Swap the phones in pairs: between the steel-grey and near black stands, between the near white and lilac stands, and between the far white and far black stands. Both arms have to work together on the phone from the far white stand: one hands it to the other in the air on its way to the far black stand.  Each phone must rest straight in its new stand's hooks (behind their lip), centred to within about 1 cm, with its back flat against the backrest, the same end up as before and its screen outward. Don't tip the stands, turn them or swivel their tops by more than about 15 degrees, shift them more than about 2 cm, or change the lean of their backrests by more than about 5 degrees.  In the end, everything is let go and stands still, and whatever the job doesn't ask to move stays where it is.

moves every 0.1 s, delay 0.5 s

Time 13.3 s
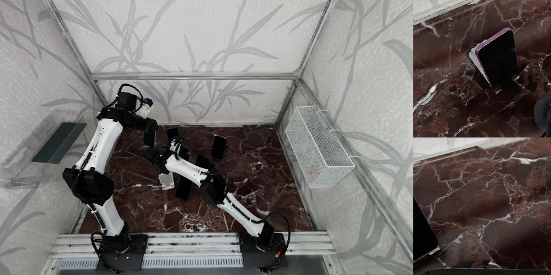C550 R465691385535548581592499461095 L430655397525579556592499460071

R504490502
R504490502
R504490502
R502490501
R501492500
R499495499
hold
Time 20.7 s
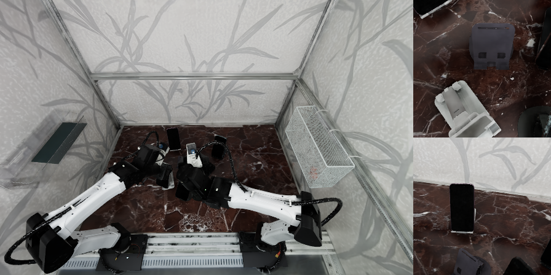C550 R483647346477530593597500524071 L450679351524579556592500461071

L531502570508501497490
L539524564508500496490
L537538544506501496490
L534540531506501495490
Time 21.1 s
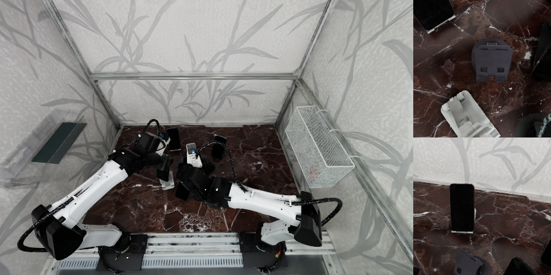C550 R483647346477530593597500524071 L452667359524580556592500461071

L524535516504501496490
L516529510503501497490
L508519508502500498490
L504515506501500498490
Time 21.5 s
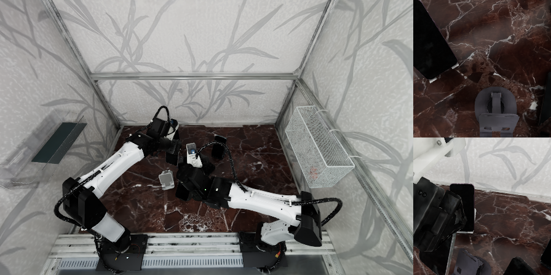C550 R483647346477530593597500524071 L461671380524577559592501462071

L503512504
L502512503499499499490
L502511503
L503510504499500500490
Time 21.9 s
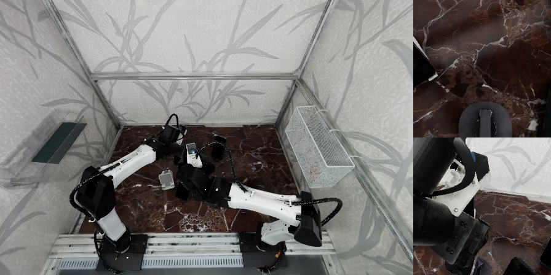C550 R483647346477530593597500524071 L467685383525577558592500460071

L502508503
L501507502499500500490
L501505502
L501504502
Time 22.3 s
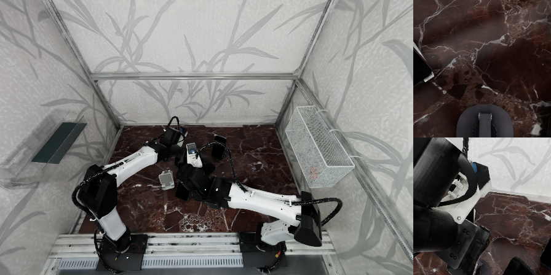C550 R483647346477530593597500524071 L468689384525577558592500460071

L501503502
L501502502
L501502502
L501501501
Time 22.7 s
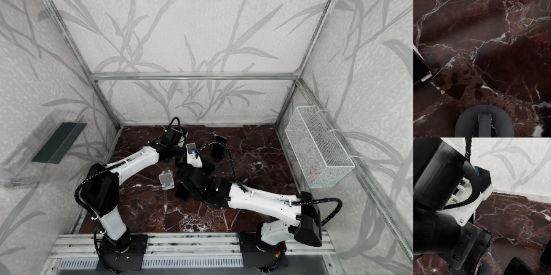C550 R483647346477530593597500524071 L468691384525578557592500460071

hold
hold
hold
L501500500500500500524
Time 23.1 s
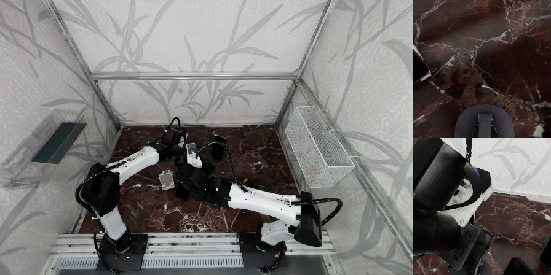C550 R483647346477530593597500524071 L468691384525578557592500460071

L501500500500500500524
L500500500500500500517
hold
L499502498
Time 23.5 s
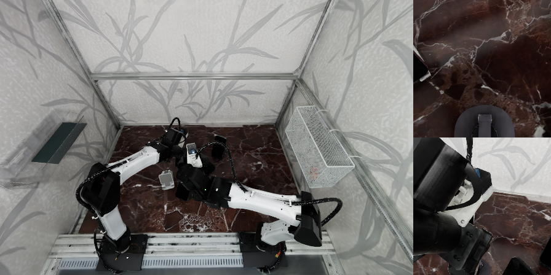C550 R483647346477530593597500524071 L468692385525578557592500460071

L499502498
L497493496497500501500
L496484494496500502500
R496508495498502500490 L493471497497498502500
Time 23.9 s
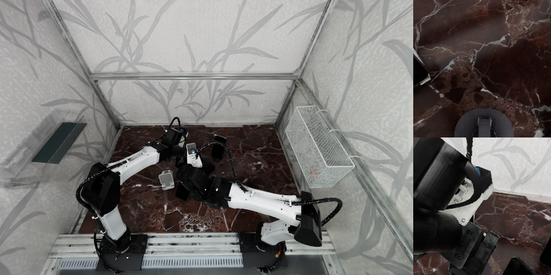C550 R483647346477530593597500524071 L468691385525577558592500460093

R491517490496504500490 L492462500499496501500
R479530481494504501490 L483458509504491500500
R470543475492504500490 L474457516508487499500
R464552471492503500490 L461464522510481499500
R463554471492503500490 L452468526512477498500
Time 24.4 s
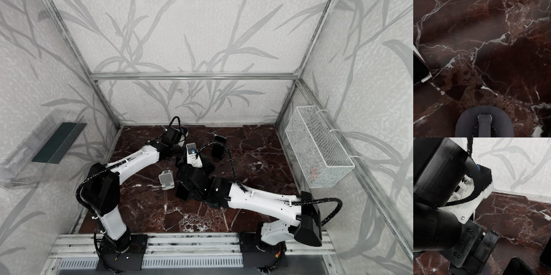C550 R483647346477530593597500524071 L468690385525578557592500460093

R463554475493503502490 L448472528514476497500
R462553478494503503490 L448474529515476497500
R470551486496503502490 L454480524514479498500
R478549492497502500490 L460485519512481498500
